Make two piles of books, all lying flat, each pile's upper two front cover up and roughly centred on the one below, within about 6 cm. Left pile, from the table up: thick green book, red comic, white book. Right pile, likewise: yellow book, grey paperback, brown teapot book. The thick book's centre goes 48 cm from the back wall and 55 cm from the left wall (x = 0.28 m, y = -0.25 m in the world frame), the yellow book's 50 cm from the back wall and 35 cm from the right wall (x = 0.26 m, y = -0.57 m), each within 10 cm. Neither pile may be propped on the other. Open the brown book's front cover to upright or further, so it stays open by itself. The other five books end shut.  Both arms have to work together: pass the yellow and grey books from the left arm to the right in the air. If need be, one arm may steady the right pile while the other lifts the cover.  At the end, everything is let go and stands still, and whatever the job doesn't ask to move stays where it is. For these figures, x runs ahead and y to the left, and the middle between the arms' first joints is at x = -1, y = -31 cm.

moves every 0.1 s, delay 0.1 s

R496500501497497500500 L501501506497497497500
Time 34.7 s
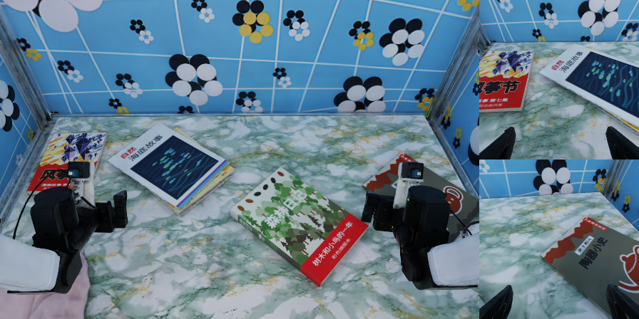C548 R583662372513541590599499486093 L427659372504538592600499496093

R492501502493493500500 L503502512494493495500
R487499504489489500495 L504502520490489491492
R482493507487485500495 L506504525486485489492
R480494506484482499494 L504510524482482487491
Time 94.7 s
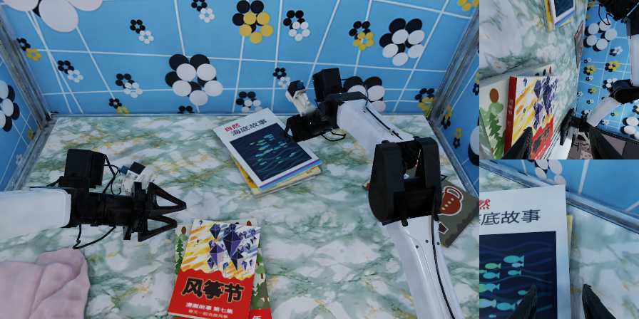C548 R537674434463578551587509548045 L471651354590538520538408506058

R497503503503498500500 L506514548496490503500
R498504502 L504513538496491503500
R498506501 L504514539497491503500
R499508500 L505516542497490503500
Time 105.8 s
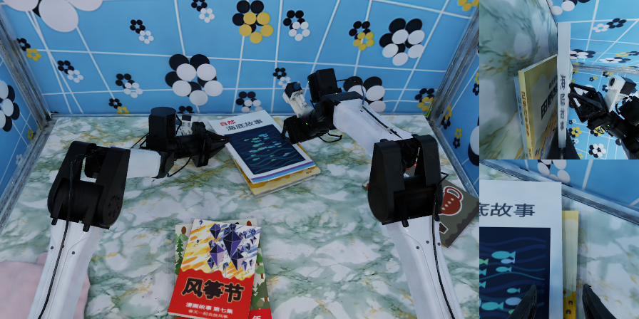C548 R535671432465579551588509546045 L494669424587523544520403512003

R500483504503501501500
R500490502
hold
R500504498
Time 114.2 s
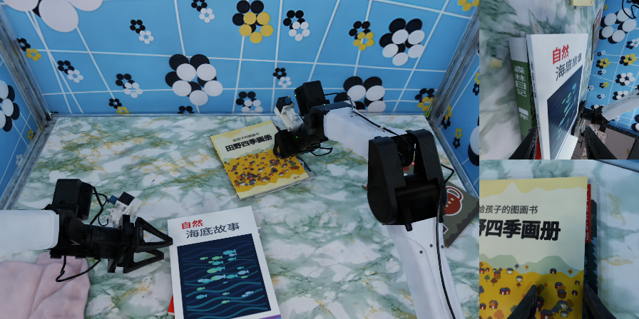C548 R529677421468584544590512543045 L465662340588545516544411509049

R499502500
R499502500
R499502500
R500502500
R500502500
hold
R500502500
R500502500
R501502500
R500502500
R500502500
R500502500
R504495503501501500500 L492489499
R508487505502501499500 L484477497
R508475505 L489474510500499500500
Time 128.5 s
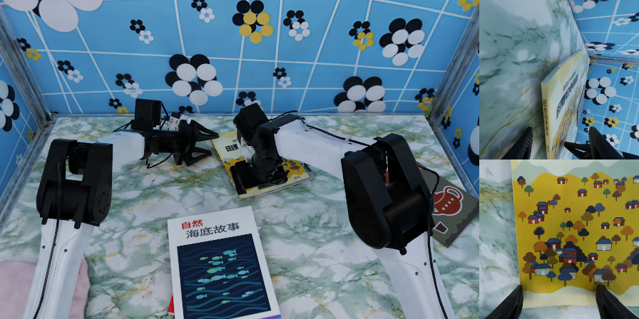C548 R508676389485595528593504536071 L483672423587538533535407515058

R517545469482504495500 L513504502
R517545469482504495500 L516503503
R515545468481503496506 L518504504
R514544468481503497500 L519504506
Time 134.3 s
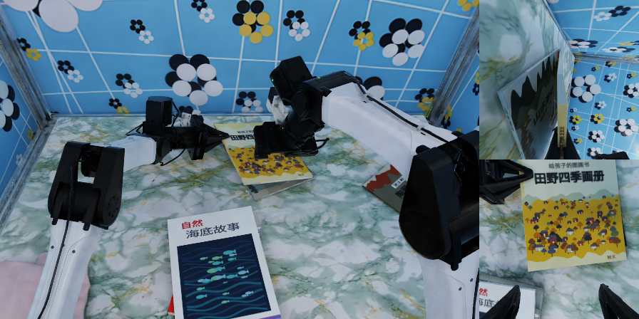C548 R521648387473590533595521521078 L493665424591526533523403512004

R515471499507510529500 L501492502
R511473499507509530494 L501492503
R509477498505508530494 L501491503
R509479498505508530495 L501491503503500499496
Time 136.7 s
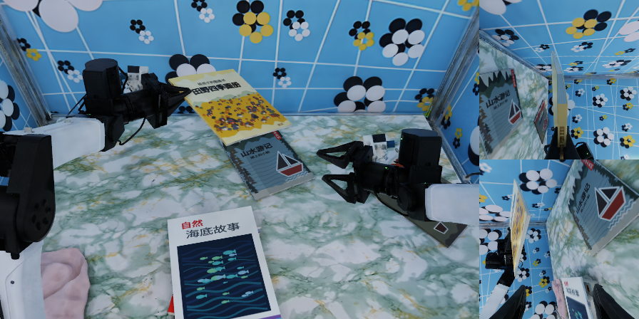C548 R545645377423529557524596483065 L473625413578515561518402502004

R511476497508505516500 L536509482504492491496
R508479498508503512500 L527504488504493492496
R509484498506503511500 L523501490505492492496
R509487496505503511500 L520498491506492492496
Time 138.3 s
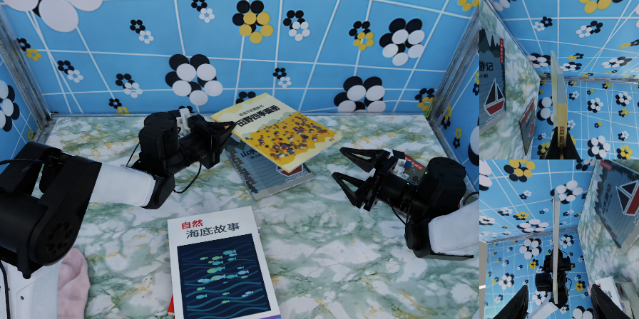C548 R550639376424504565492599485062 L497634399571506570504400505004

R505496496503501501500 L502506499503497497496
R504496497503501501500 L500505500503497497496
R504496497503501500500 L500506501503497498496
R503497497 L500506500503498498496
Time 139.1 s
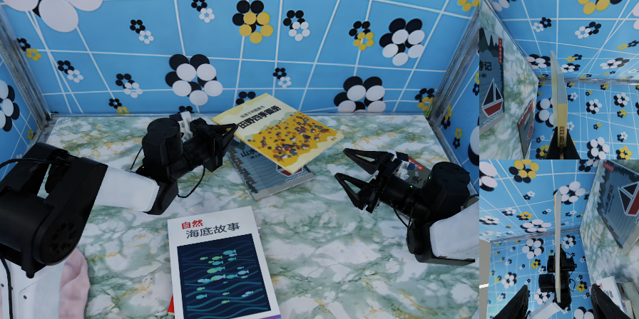C548 R551638375425501566491599488062 L498635399570504571502400504004

L500497500
L500495501
L500497500
hold
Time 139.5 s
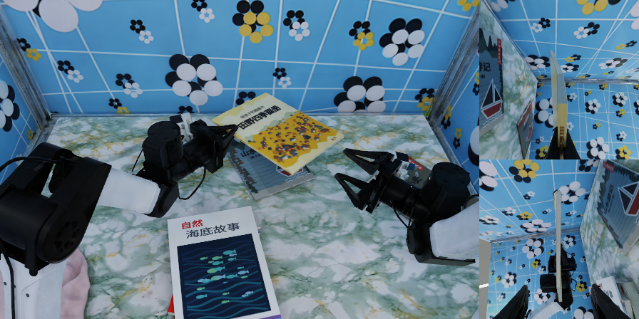C548 R551639375425501566491599488062 L498635399570502572501400502004

hold
hold
hold
hold
hold
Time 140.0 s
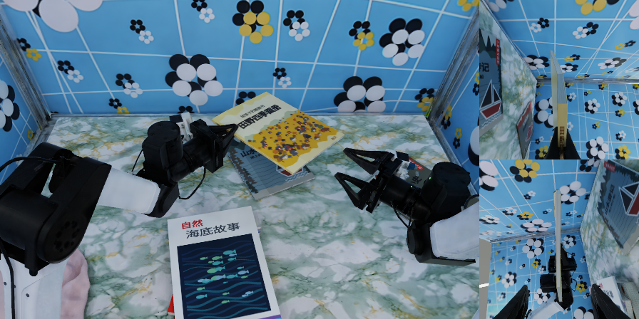C548 R551638374425501566491599488062 L498635399570502572501400501004

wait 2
R491501512
R483502522
R480502530
R481506532
R488509526498503500500
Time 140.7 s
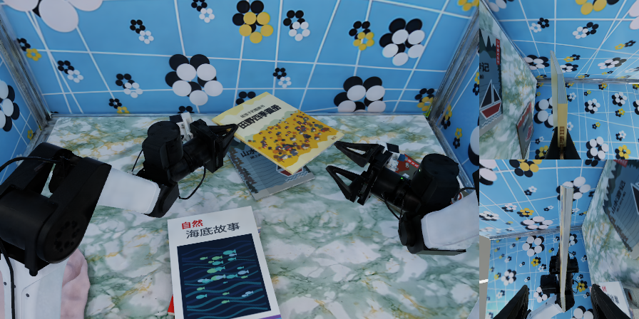C548 R546637380423500564491599490062 L498635399570502572501400501004

R491509522497504500500
R491507519498503500500
R491506518498503500500
R492507517498503500500
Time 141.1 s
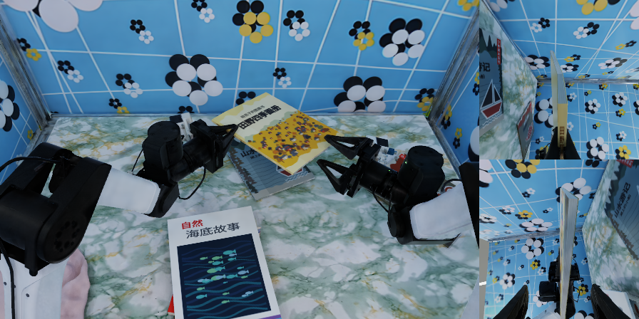C548 R542637384424500564491599490062 L498635399570502572501400502004

R493508515498503500500
R495508513498502500500
R495508513498502500493
R494507513498502500493
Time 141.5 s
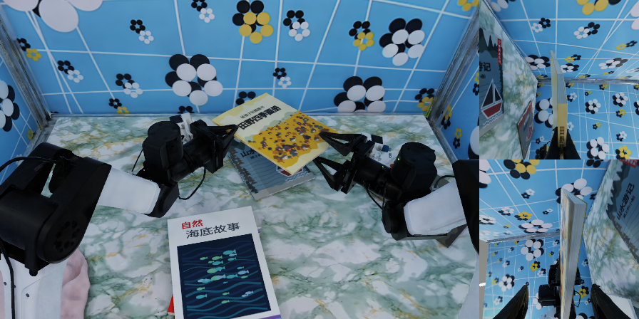C548 R541637386424500565491599489059 L498636399570502572501400502004

R494507512
R495507511498502500475
R497508510498502500475
R498508509498502500460
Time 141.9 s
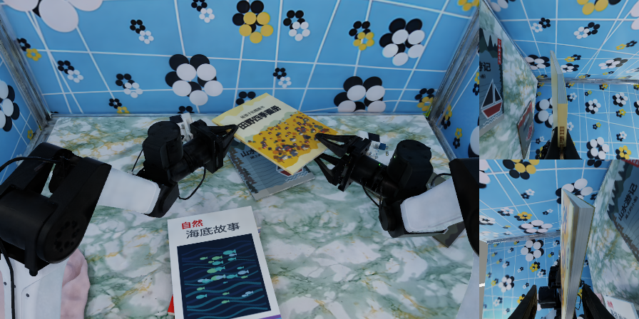C548 R540637387424500565491599489038 L498636399570502572501400502004

R498508508498502500469
R498507508498502500484
R498504508
R498504507
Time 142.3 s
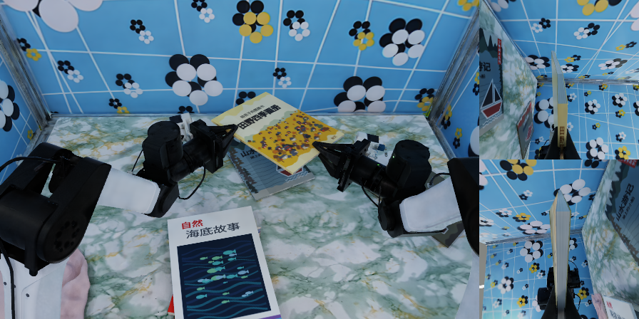C548 R539638387424501565491599488004 L497636399569502572501400503004

R499503506
R501502504 L503499499
R501502504 L503498499
R501501503 L503498499
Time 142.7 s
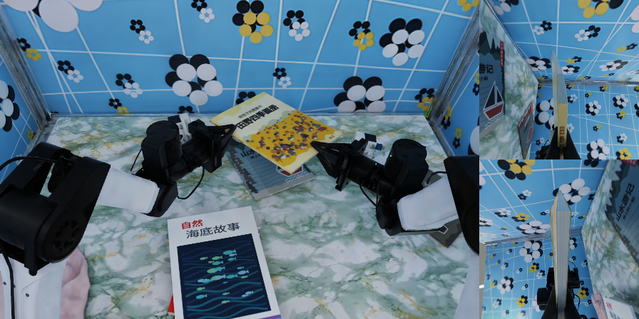C548 R539639388424501565491599488004 L497636399569503572501400503004

R502501503 L503498499
R502501503 L503497499
R502501502 L503498499
R502501502 L503498498
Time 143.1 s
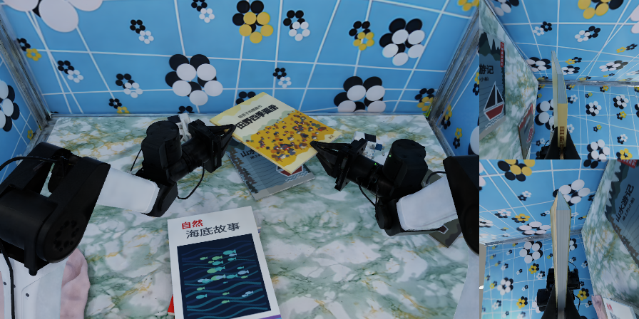C548 R539639388424501565491599488004 L497636399569503573501400503004

R502500501 L503497498
R502500501 L503497498
R502500501 L503497498
L503497498501501499521
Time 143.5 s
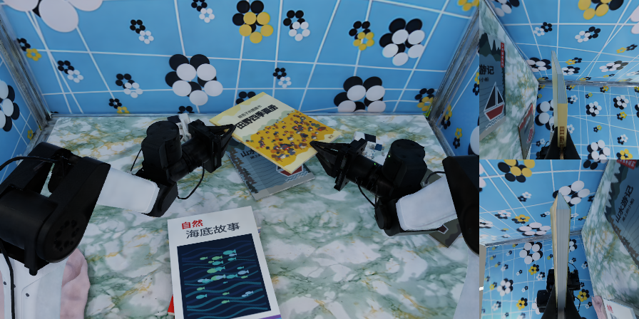C548 R538639389425501566491599488004 L497636400568503573501400503004

L502497497501501499521
L500499497500501500540
R498495495503496500497 L492505500498499501526
R496493494504494500497 L480507493497498502519
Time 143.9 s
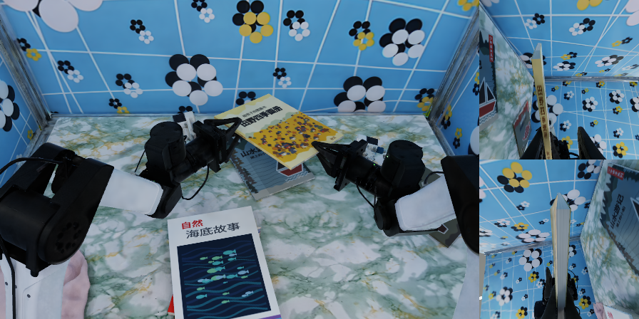C548 R540642390429504570490598484004 L500633398571498571499400499048

R494489493505494500497 L470510485496497502506
R504489486503494496497 L461511475496497503500
R514489480502494493497 L456508472496497502500
R526489472499495490497 L463514493495500505500
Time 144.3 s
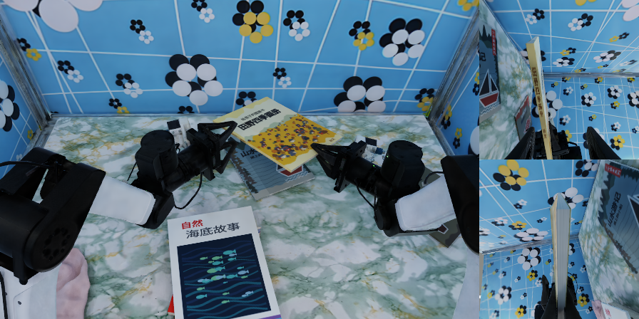C548 R540642389427505568492598483004 L496633391572498570499400499053

R532488468497495488497 L474522512493503508500
R522492472497495490497 L484527519492503508500
R516499473495494491497 L489541526489505511500
R513508472493493492497 L490557529485507514500
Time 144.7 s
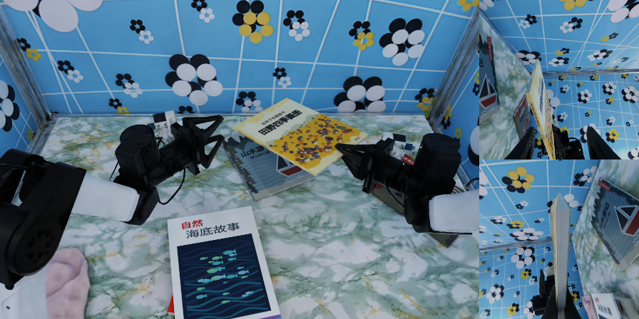C548 R552636383429513569503599484004 L491629393575496566500400495053

R513510471492493492497 L488563533483508516500
R516505470493494492497 L485565534482509517500
R517501470494494492497 L486565532482510517500
R513499472495494494497 L486562526482509515500
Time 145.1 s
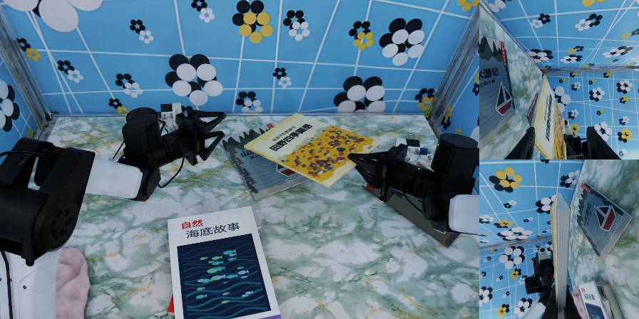C548 R559639377429525566513597477004 L491637405581508559510401499053

R513497472495493494497 L486566525481509515505
R515494472495493493497 L485568525480510516505
R510491476496493495497 L484560518482507514500
R511490473496492495497 L482561515482507513500
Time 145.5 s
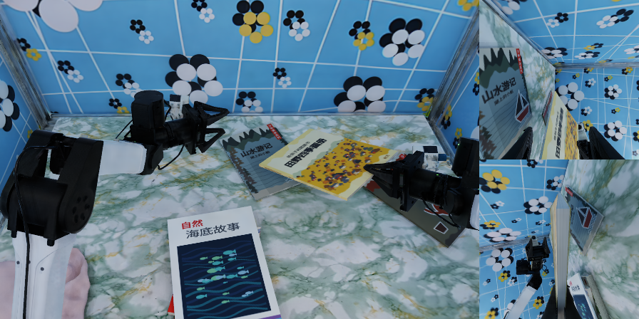C548 R567640372433535565522593472004 L492645416585519549520402502058

R511492469495491495497 L481562514481507513500
R516492465494492495497 L482558516482507512500
R519491462494492494497 L480558511482506512500
R514493455495492497497 L480552499482503510500
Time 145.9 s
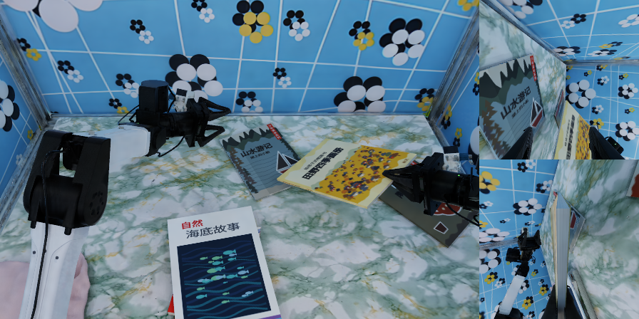C548 R576640367436545562533589468004 L491652423587527541528404504058

R510496449496492499497 L481545494484501507500
R500496457497493503497 L481539491485500506500
R492498456500494508497 L482535493487499504500
R487499454504495511497 L482533495488499504500
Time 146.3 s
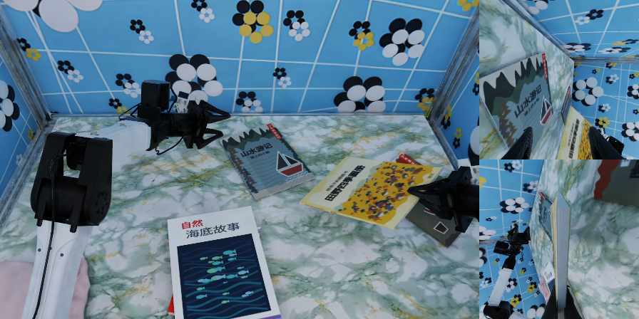C548 R583642357439552559540585467004 L491655423587532538532405507058

R484502450505496515497 L481532495488498504500
R484503448507498518497 L483529496489498503500
R482501450510498519497 L488522496491499502500
R480495460509498518497 L495513495494500502500
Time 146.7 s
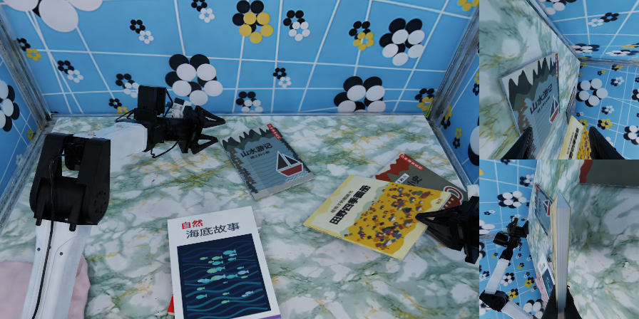C548 R585647345437549561537587469004 L487660423586536537533407513058

R479491466510498518497 L501507495496500501500
R480488470510499519497 L503502496
R481491469509500521497 L503499498
R482491469507502522497 L502499499
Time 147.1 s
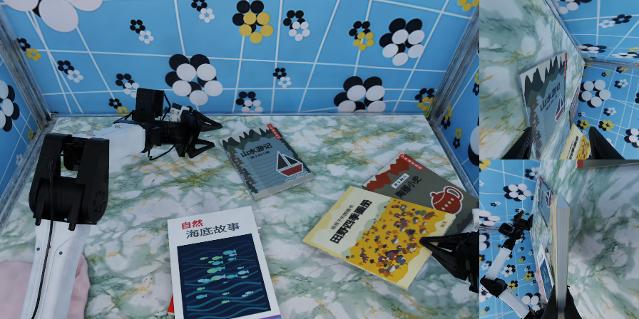C548 R584652334434541563534591477004 L486663422585538536534408517058

R481488472507503521497
R482485475507504520497
R483489481505504518497
R485494486503505517497 L500498500
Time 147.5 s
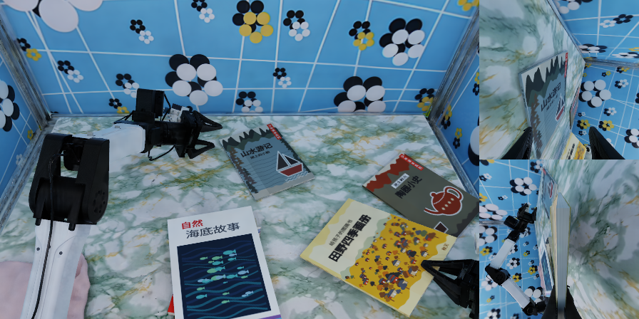C548 R583656326431533564530594484004 L486664422585539536535408518058

R485503491499505514497 L500497501
R487511494496505512497 L500496501
R489514497494505511497 L500495501
R490514498492505511497 L500496501
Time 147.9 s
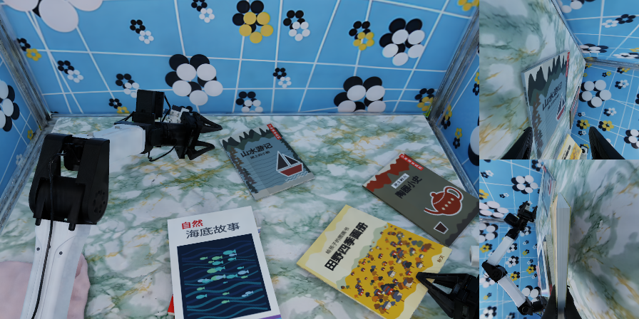C548 R582661325431531566529595485004 L486664421585539536534408518058

R492509498494503509497 L500496501
R493505498496502506497 L500495502
R492506499496500502526 L500495502
R490508501495500499526 L500495501
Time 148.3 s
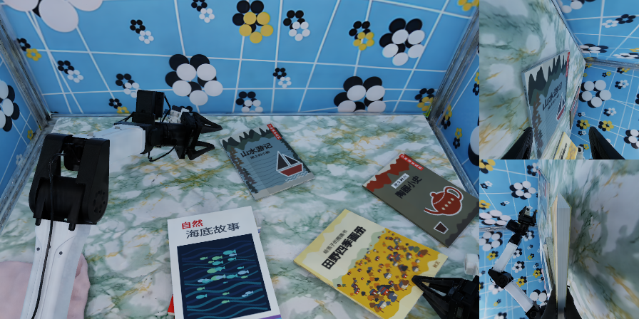C548 R582665325432531567523595480008 L486664421585539536534408518058

R488511501491500499534 L500496501
R485511500488502502517 L500496501
R486511497487503505514 L500496501
R488511494487504507506 L500497501
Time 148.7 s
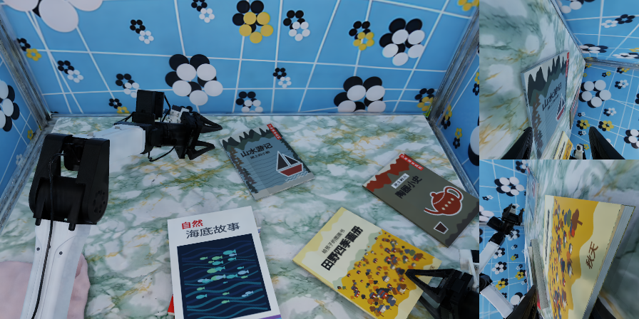C548 R581670327436540565537591480046 L486664421585539536534408518058

R495506487487504508500 L500497501
R499501481488503508500 L500497501
R497497482490502509500 L500497501
R494495481492501510500 L500497501
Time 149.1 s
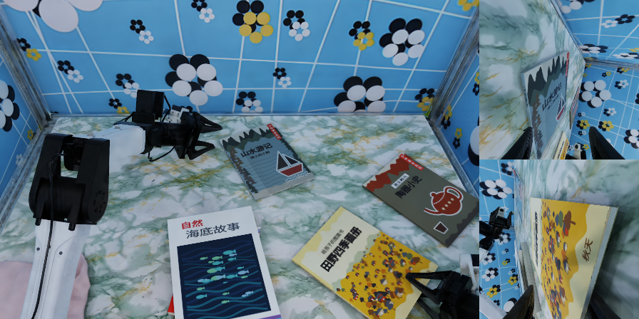C548 R586674326441548565540587472051 L486664421585539536534408518058

R490493481493500512500 L500497501
R489492480494500513500 L500497501
R488492481494499513500 L500497501
R486492482494498512500 L500497501
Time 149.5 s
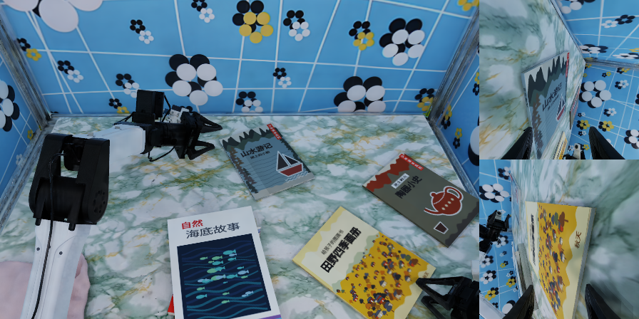C548 R588674323442548565540587471051 L486664421585539536534408518058

R486492483494498512500 L500497500
R487492483494498512500 L500497501
R486492484494499512500 L500497500
R484492486494499512500 L500498500
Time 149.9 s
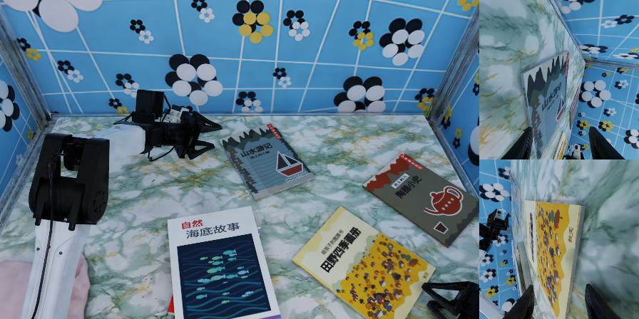C548 R590674321442548565540587472051 L486664422585539536534408518058

R482492488494498512500
R481492489494498512500
R481492490493499513500
R481492490493499513500
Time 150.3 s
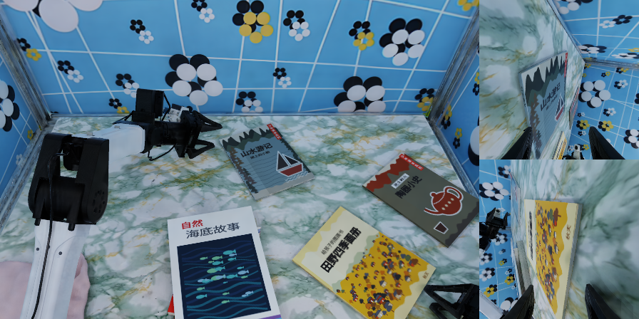C548 R591674320441549565542587473051 L486663422585538536534408518058

R481492490493500513500
R482492491494500513500
R484492493495500512500
R485492495496500511500
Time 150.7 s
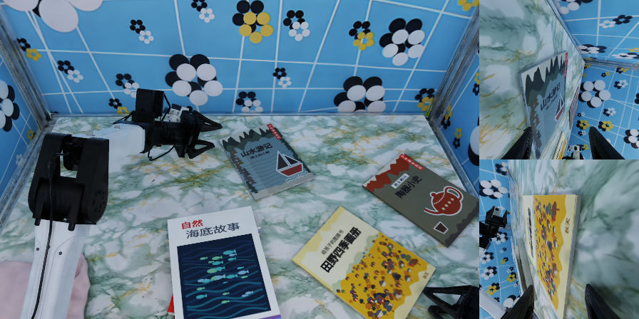C548 R589674319439549563539587470051 L486663422585538536534408518058

R489492497498501508500
R492493499499501506500
R496495500500501504500
R499497501
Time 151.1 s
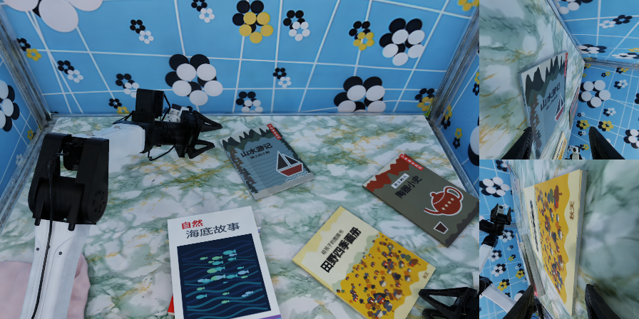C548 R586672317435546561532589467051 L486663422585538536534408518058

R501498502
R502499502
R502499502
R502499502
R502499502
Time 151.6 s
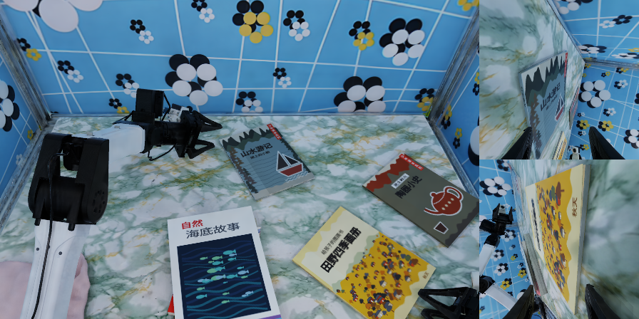C548 R586672317435546561532589467051 L486663422585538536534408518058

R502500502
hold
hold
hold
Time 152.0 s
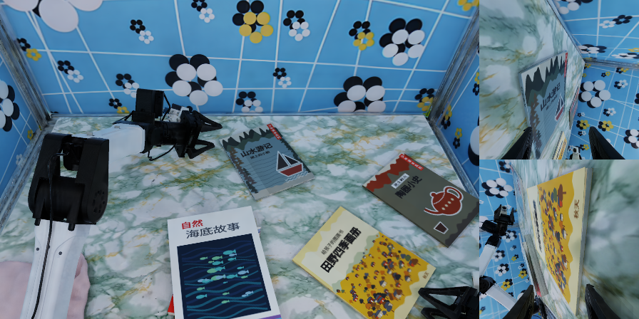C548 R586672318435545562531589467051 L486663422585538536534408518058

hold
R507489494 L500500497
R512478489 L500501494500499500500
R507470493499498497500 L499501491500498500500
R494468498498494496500 L499500489500497500500
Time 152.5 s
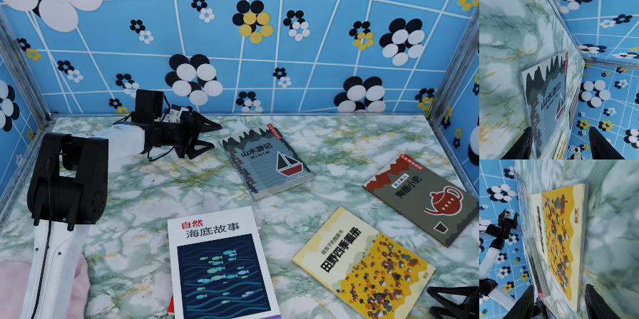C548 R590668317438545565531589468051 L485663421585539537534408518058

R477473508497489493500 L500499493
R471480515495489493500 L501499497
R470489520495490492506 L502500500
R473496524496494491506 L501502499
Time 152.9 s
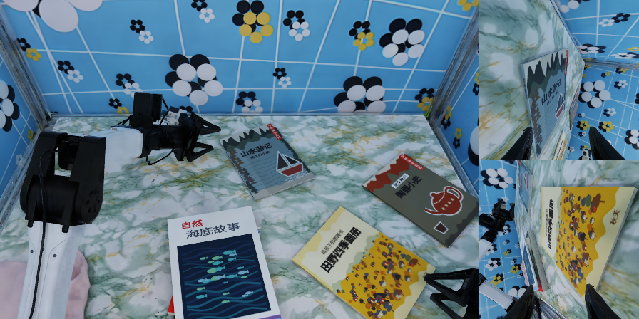C548 R584660320436552557545585473052 L485662419584538539534408517058

R475502528496495490507 L501503498
R477503533497496488500 L501502498
R480504537498496485505
R483506539498497483500
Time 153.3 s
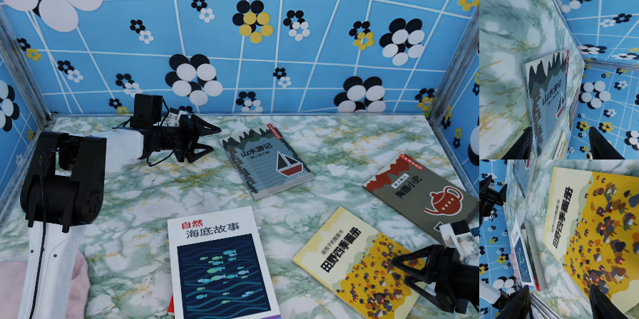C548 R571659329434560544559579481061 L485663418584539539534408518058

R491506535499500484500
R493505538501500483505
R491502544503499481505
R490501545505498482500
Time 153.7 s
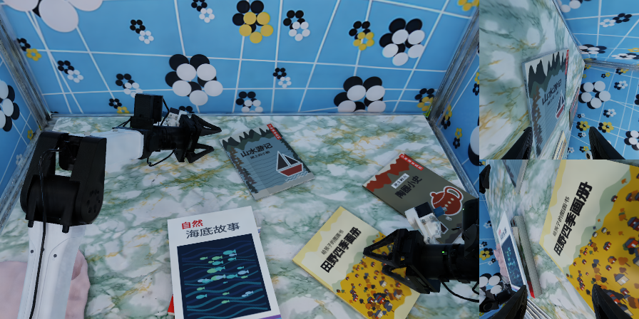C548 R562661335438570534570570484067 L485663418584538539534408518058

R488500547506497481500
R488500548507497480500
R488499547508497481500
R486498547508496481508
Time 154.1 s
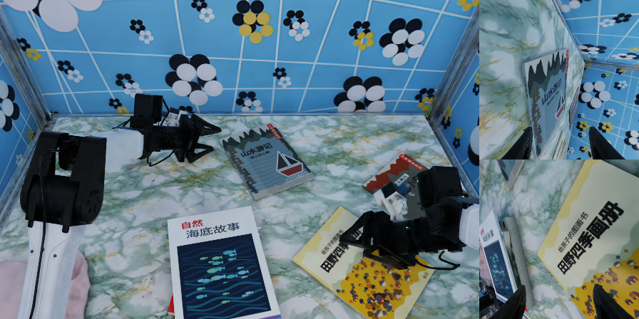C548 R555663343444578528579560491067 L485663418584538539534408518058

R485499547508496481508
R485498545508496482500
R483499545508495482500
R483499545508495482500
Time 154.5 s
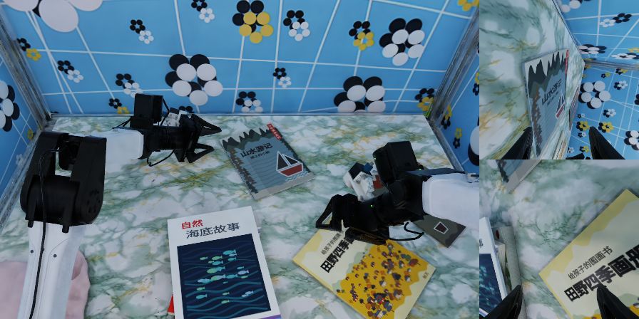C548 R546665354455586524589546503074 L485663418584538539534408518058

R483499542507495483500
R482499541507494483508
R482500540506493482508
R483500538506493482500
